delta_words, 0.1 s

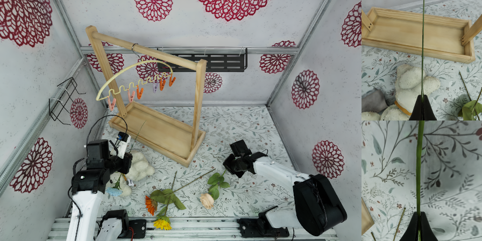R 246 845 388, -20 93 30, 70 35 -62, 3. L -216 659 354, 25 69 68, 94 -1 -33, 1. Camera 891, 0 77 64, 100 0 0

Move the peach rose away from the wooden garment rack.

R right 4 down 20 near 4 tipnear 1 tipright 1 close 3 L right 0 close 1
